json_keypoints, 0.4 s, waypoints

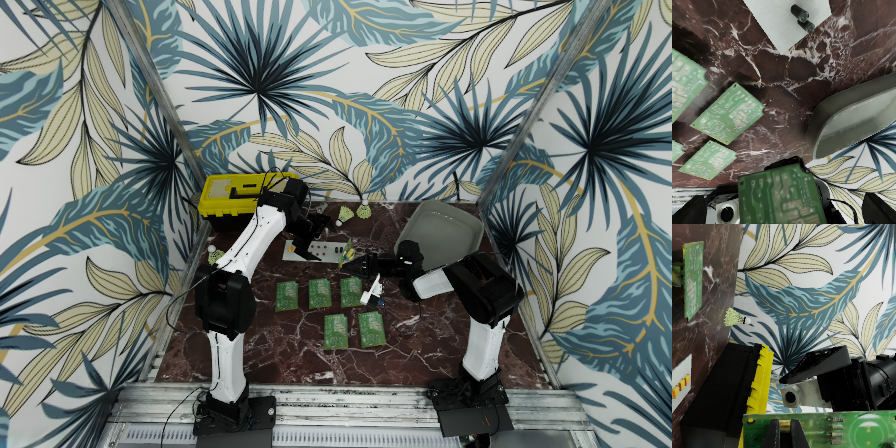R 324 -7 162, 8 100 -1, -25 3 97, 7. L 390 49 197, 2 -59 -80, 73 -54 42, 90. Camera -93 67 887, 63 -6 -78, -9 -100 1
{"right": {"points": [313.5, -126.5, 162.8, 326.9, -7.3, 148.8, 320.2, -6.6, 175.2]}, "left": {"points": [387.6, 120.0, 293.4, 430.4, 19.0, 219.9, 349.5, 78.3, 174.0]}}

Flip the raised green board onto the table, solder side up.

{"right": {"points": [316.3, -124.3, 162.1, 321.9, -4.3, 154.6, 315.9, -4.5, 173.7]}, "left": {"points": [358.7, 109.7, 326.5, 392.6, -0.2, 261.4, 300.5, 48.8, 224.7]}}
